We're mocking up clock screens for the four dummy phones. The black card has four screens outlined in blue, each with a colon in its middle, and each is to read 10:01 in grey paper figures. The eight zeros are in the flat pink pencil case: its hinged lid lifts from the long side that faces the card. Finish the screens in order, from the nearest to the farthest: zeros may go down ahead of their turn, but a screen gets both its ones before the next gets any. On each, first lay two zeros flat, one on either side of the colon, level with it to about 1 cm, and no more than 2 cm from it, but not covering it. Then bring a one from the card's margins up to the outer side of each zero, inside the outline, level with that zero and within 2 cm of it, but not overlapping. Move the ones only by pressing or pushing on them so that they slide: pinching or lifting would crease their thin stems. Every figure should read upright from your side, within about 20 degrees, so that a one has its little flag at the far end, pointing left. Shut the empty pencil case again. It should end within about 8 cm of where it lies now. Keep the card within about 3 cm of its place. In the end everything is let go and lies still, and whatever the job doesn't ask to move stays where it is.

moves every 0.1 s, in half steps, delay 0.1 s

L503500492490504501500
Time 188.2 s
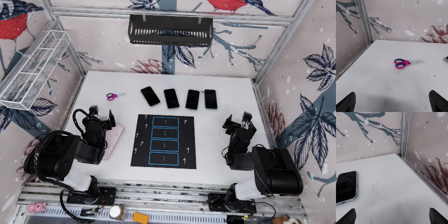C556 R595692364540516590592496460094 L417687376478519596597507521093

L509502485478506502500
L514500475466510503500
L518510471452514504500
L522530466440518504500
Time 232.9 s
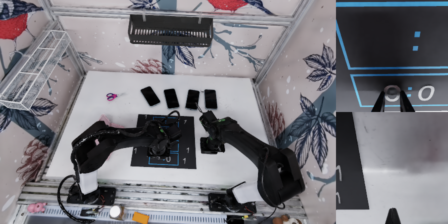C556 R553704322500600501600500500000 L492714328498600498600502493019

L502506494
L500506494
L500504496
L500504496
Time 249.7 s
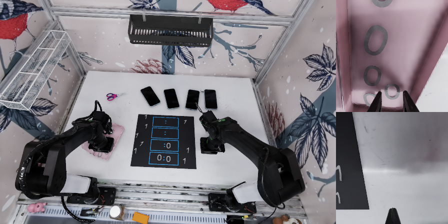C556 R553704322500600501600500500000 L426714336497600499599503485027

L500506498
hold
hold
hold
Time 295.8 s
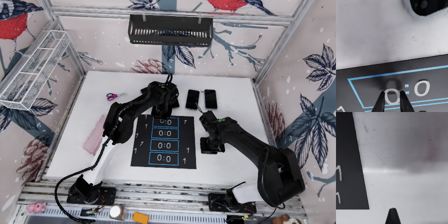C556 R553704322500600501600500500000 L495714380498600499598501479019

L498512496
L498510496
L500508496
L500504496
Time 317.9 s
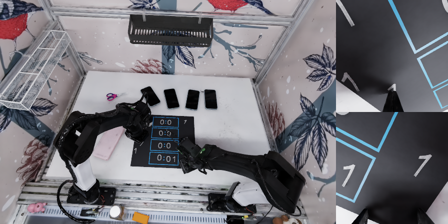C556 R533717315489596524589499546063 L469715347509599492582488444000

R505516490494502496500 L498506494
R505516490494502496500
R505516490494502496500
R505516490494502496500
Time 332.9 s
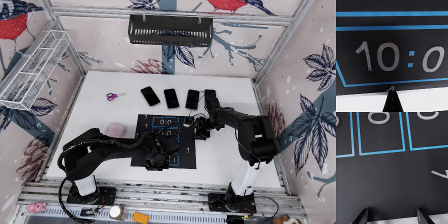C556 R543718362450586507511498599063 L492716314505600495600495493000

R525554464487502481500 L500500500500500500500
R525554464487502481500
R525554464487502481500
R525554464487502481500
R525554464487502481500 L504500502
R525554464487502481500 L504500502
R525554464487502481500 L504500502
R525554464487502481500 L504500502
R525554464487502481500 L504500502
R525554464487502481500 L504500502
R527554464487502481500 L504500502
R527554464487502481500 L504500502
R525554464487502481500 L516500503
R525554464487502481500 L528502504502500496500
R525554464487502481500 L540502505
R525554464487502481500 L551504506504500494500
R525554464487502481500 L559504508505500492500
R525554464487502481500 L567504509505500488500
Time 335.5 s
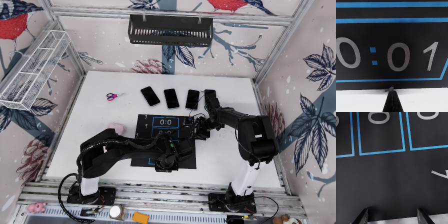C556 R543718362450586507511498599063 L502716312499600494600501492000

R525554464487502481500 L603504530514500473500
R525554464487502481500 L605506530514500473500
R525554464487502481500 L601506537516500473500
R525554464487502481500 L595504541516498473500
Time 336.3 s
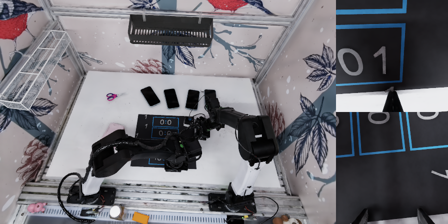C556 R543718362450586507511498599063 L512716313502600495600497491000

R525554464487502481500 L569502561520500476500
R527554464487502481500 L569502563520498478500
R527554464487502481500 L571502567520498478500
R525554464487502481500 L565502567521498480500
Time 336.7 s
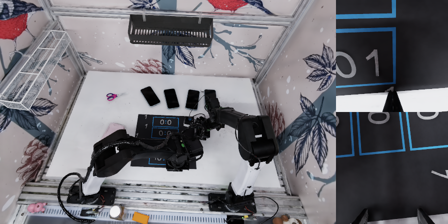C556 R543718362450586507511498599063 L515716314504600495600496491000

R525554464487502481500 L557504564521498480500
R525554464487502481500 L544504557519498485500
R525554464487502481500 L536504551517500487500
R525554464487502481500 L530504550517500489500
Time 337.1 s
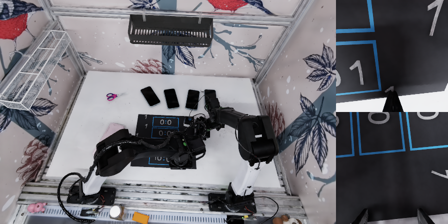C556 R543718362450586507511498599063 L518716316507600497599492492000

R525554464487502481500 L500500500500500500500
R525554464487502481500 L500500500
R525554464487502481500
R525554464487502481500 L501500508
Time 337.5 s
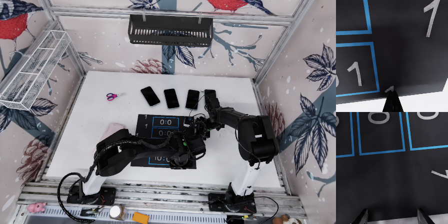C556 R543718362450586507511498599063 L519716316508600497599492491000

R525554464487502481500 L501500508
R527554464487502481500 L501500508
R527554464487502481500 L501500508
R525554464487502481500 L500500506
R525554464487502481500 L500500506
R525554464487502481500
R525554464487502481500
R525554464487502481500
R525554464487502481500 L505500508
R525554464487502481500 L507502512
R525554464487502481500 L509504513
R525554464487502481500 L509506517
R525554464487502481500 L510506523
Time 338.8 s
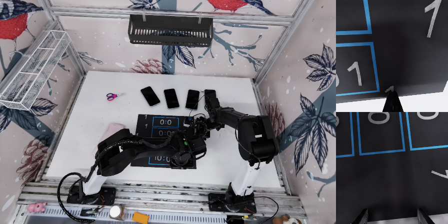C556 R543718362450586507511498599063 L519716316506600496599493492000

R525554464487502481500 L512508523
R525554464487502481500 L512508523506502496500
R527554464487502481500 L510508523506502496500
R527554464487502481500 L512508523508502495500
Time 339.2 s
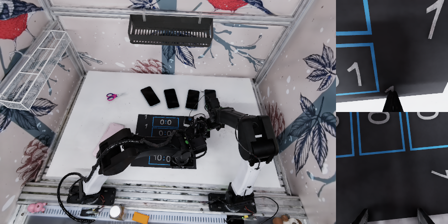C556 R543718362450586507511498599063 L519716316505600494600494492000

R525554464487502481500 L512510521508502495500
R525554464487502481500 L500500500500500500500
R525554464487502481500
R525554464487502481500
R525554464487502481500 L504500502
R525554464487502481500 L504500502
R525554464487502481500 L504500502
R525554464487502481500 L504500502
R525554464487502481500
R525554464487502481500
R525554464487502481500
R527554464487502481500
R528554466487502481500
R525554464487502481500 L503500508
R525554464487502481500 L507502516502500498500
R525554464487502481500 L507502516
R525554464487502481500 L510504521504500498500
R525554464487502481500 L512506525506502498500
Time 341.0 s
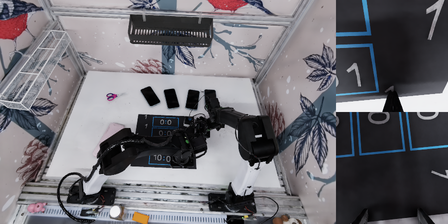C556 R543718362450586507511498599063 L519716316505600493600494493000

R525554464487502481500 L512506529506502496500
R525554464487502481500 L512506531508502495500
R525554464487502481500 L513508535508502495500
R525554464487502481500 L513508537510500495500
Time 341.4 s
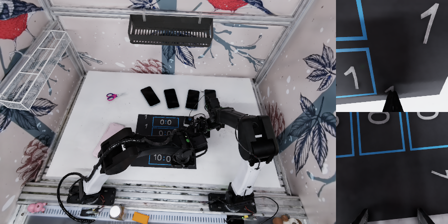C556 R543718362450586507511498599063 L520716318506600493599494492000

R525554464487502481500 L511508533510500497500
R525554464487502481500 L506510530508500497500
R525554464487502481500 L506510528508500497500
R525554464487502481500 L506510526508500497500
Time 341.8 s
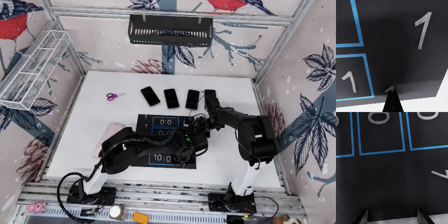C556 R543718362450586507511498599063 L521715318507600493599493492000

R527554464487502481500 L500500500500500500500
R527554464487502481500
R525554464487502481500
R525554464487502481500
R525554464486502479500
R525554464487502481500
R525554464487502481500
R528554466487502481500
R527554464487502481500
R525554464487502481500
R525554464487502481500
R525554464487502481500
R525554464487502481500 L494454498
R525554464487502481500 L488410497
R525554464486502479500 L462414499
R525554464486502479500 L430430499
R527554464487502481500 L386452505
R527554464487502481500 L366470510
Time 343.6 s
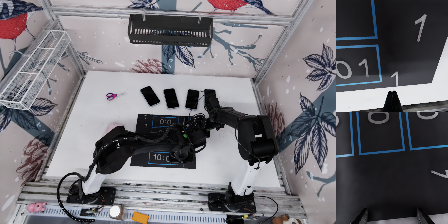C556 R543718362450586507511498599063 L513709319506600493600494493000

R527554464487502481500 L370476526502508496500
R525554464486502479500 L380476537503512492500
R525554464486502479500 L394476554505518488500
R525554464487502481500 L398478564505522488500
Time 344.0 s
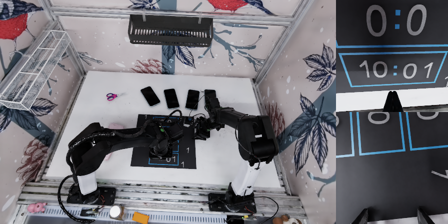C556 R543718362450586507511498599063 L493708324504600493600496495000

R527554464487502481500 L405478575505528488500
R527554464487502481500 L408480577503532490500
R525554464486502479500 L408480577503534490500
R525554464486502479500 L407482573503536492500
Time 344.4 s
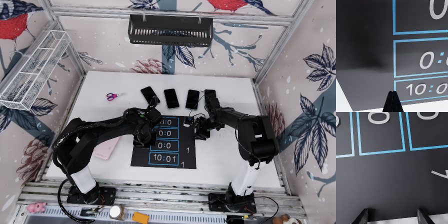C556 R543718362450586507511498599063 L476708340507600494599493490000

R525554464487502481500 L407482569503536492500
R527554464487502481500 L409482569501538492500
R528554466487502481500 L446502554501534492500
R525554464486502479500 L483524537500528494500
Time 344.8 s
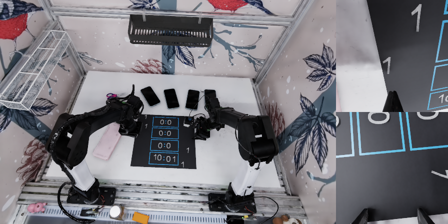C556 R543718362450586507511498599063 L459708354509600496598491481000

R525554464487502481500 L507520510500524496500
R525554464487502481500 L516504501502518494500
R527554464486502479500 L516486503506512494500
R525554464486502479500 L514482501504508494500
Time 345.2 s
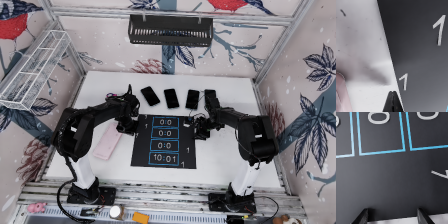C556 R543718362450586507511498599063 L457713358508599493596491473000

R527554464486502479500 L514482497504506494500
R527554464486502479500 L514482497502506494500
R527554464486502479500 L512482497502504494500
R528554466486502479500 L510482499
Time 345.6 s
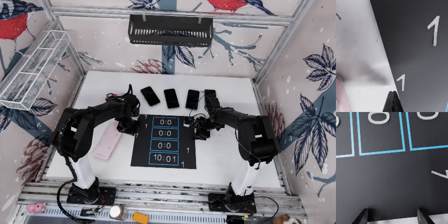C556 R543718362450586507511498599063 L458713358509599493595490471000

R527554464486502479500 L504484498
R527554464486502479500 L502488498
R528554466486502479500 L500492498
R528554466486502479500
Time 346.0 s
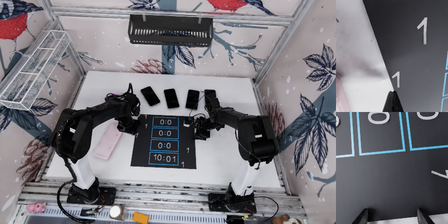C556 R543718362450586507511498599063 L459711357511599494595488470000

R528554466486502479500
R527554464486502479500
R527554464486502479500
R527554464486502479500
R528554466486502479500 L504510502
R528554466486502479500 L508518503500500502500
R527554464486502479500 L512524505
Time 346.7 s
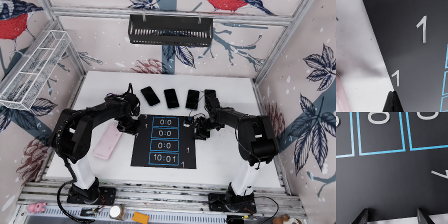C556 R543718362450586507511498599063 L459711357511599494595488470000

R528554466486502479500 L513530507
R527554464486502479500 L509534507
R528554466486502479500 L504536506
R527554464486502479500 L502530506
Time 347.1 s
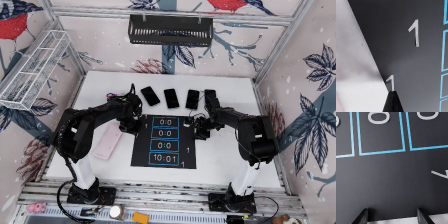C556 R543718362450586507511498599063 L461712358511599495594488468000

R527554464486502479500 L500524504
R527554464486502479500 L498522502496496504500
R527554464486502479500 L496522500496496504500
R527554464486502479500 L496522500496496504500
R527554464486502479500 L496520500496496504500
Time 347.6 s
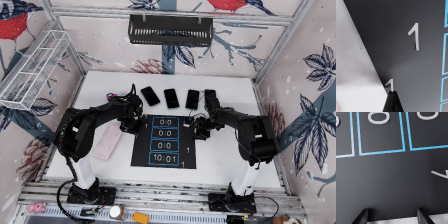C556 R543718362450586507511498599063 L462713358511599495594488468000

R528554466486502479500 L496518500
R528554466486502479500 L498510502
R528554466486502479500 L498504502
R527554464486502479500
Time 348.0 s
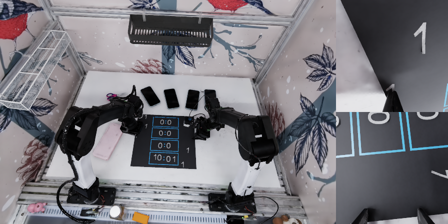C556 R543718362450586507511498599063 L461715358510599493594488469000

R527554464486502479500
R527554464486502479500
R527554464486502479500 L500508498
R527554464486502479500 L500518498
R527554464486502479500 L502516494
R527554464486502479500 L503516488
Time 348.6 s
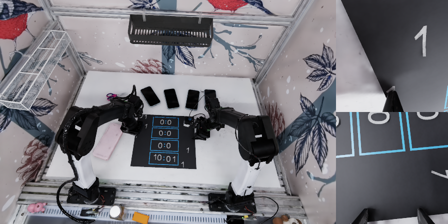C556 R543718362450586507511498599063 L461716358510599494595489470000

R527554464486502479500 L504516480
R528554466486502479500 L506516477
R528554466486502479500 L512516471
R527554464486502479500 L516516467496500498500
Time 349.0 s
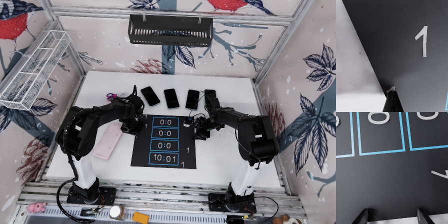C556 R543718362450586507511498599063 L461716358508600496595491470000

R527554464486502479500 L525516462494496496500
R527554464486502479500 L535514457492492495500
R527554464486502479500 L541514453490490495500
R528554466486502479500 L542516451488488495500
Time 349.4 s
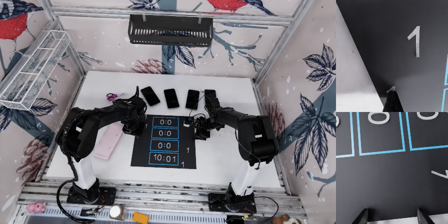C556 R543718362450586507511498599063 L464716357507600498596492472000

R527554464486502479500 L540514451488488495500
R527554464486502479500 L538514451488486495500
R528554466486502479500 L536514451486486495500
R527554464486502479500 L535514453486486497500
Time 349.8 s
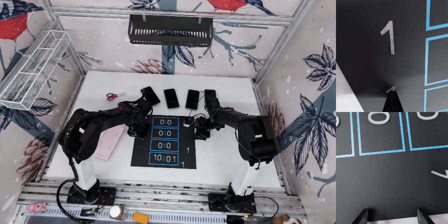C556 R543718362450586507511498599063 L471716354509600499597491479000

R527554464486502479500 L535514453486486497500
R527554464486502479500 L533514455486484497500
R528554466486502479500 L533514459488482497500
R528554466486502479500 L533514461488482499500
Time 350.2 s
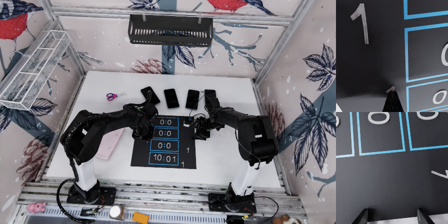C556 R543718362450586507511498599063 L477716350510599498598490485000

R527554464486502479500 L533514461488486499500
R527554464486502479500 L531514460488488499500
R527554464486502479500 L527514458488492499500
R527554464486502479500 L525514456490494499500
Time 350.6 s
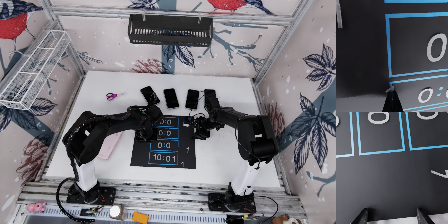C556 R543718362450586507511498599063 L482716347511599498599489491000

R527554464486502479500 L517514463490498499500
R527554464486502479500 L506514471490498501500
R527554464486502479500 L496514478490498501500
R527554464486502479500 L495514480490498501500
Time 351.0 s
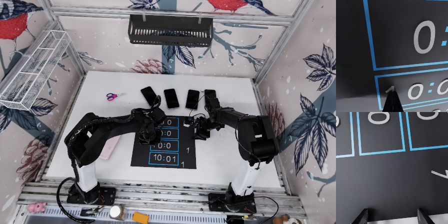C556 R543718362450586507511498599063 L485716344511599497599488492000

R528554466486502479500 L495514480490500501500
R528554466486502479500 L495514480492500501500
R527554464486502479500 L495514480492500501500
R527554464486502479500 L495514482492500501500
R527554464486502479500 L501512484492500501500
R527554464486502479500 L505512484492502501500
R527554464486502479500 L511512485492502501500
R527554464486502479500 L517512487492502501500
R527554464486502479500 L517512487492502501500
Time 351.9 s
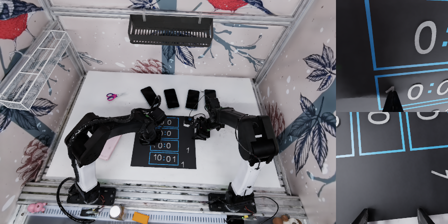C556 R543718362450586507511498599063 L485716344511599496599489494000

R528554466486502479500 L515514485492502501500
R527554464486502479500 L513514485494504500500
R527554464486502479500 L513512485494504498500
R528554466486502479500 L513514485494504498500
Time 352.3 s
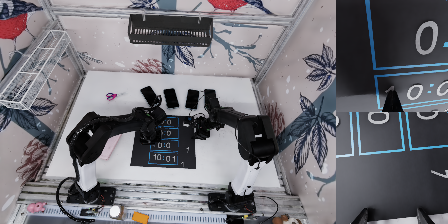C556 R543718362450586507511498599063 L485716344510599495599490495000

R527554464486502479500 L513514485496504498500
R527554464486502479500 L513512485496504498500
R527554464486502479500 L513514485494504498500
R527554464486502479500 L519514487494504498500
R527554464486502479500 L525514488496504498500
R527554464486502479500 L529514488496504498500
R527554464486502479500 L533514489496506498500
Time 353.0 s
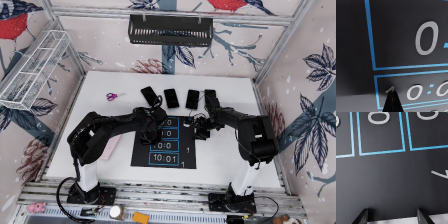C556 R543718362450586507511498599063 L486716344509599495599490495000

R527554464486502479500 L529512492496504498500
R528554466486502479500 L523514492498504496500
R527554464486502479500 L520514495498504496500
R527554464486502479500 L520514495500504496500
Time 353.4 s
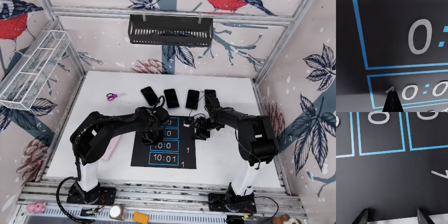C556 R543718362450586507511498599063 L487716344508599494599491495000

R527554464486502479500 L520514495500504496500
R528554466486502479500 L520512495500504496500
R527554464486502479500 L520514495500504496500
R527554464486502479500 L520514495500504496500
R515516483493502490500 L508514503502504500500
R500476500500500500500 L497514512504504504500
R500450500 L497468510504504504500
R500424500 L499422510504504504500
R497434488498510498460 L490422531512514501540
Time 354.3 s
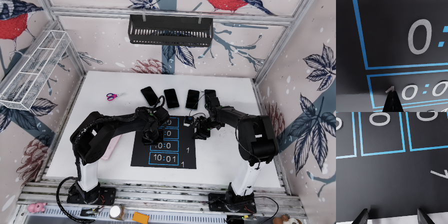C556 R543715362450586506511500599063 L487714344508599493600492495000

R496450474496520496460 L478432550518524501540
R493474456490534495460 L455452568526536502540
R492492444483542491475 L443458591532542504525
R490498443483550491488 L440456609540548501517
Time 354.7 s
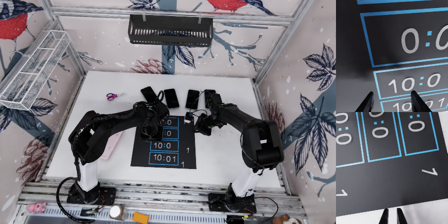C556 R543710359451587508519502598006 L485710348507600495599492485053

R490494453485554491500 L444452614544552501505
R493492458487556491500 L449452616546556499500
R493492464489558491500 L451452616546558501500
R495494462489558491500 L461476599542550501500
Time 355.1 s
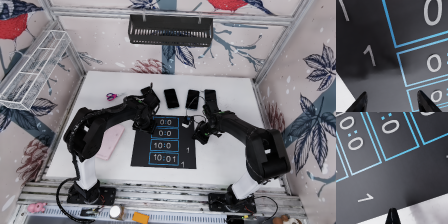C556 R541709347456590508541512591000 L475710362506600505593496464063

R495496460489560491500 L472496582536540501500
R495496462489560491500 L486498555528528500500
R495496462489560491500 L493492539522518500500
R497496464489560491500 L494486533518510501500
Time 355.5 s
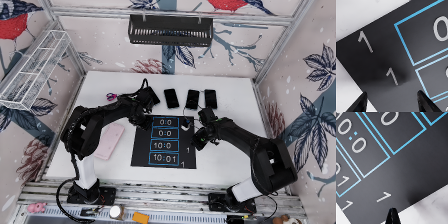C556 R538709338463592510562517576000 L471711370509599514586500449063

R499496460489562491500 L494484529514506501500
R499498458489562489500 L492484525512504503500
R501498456489562489500 L492484523512502503500
R501500456487562489500 L492484521510500501500
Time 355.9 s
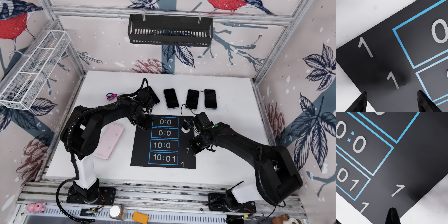C556 R535708329469594511580519557000 L472711371509598517584501446063

R505500456487562491500 L495486516508500501500
R505500456487562491500 L497486510
R505500454489562489500 L500486506
R503502454489562489500 L502486506
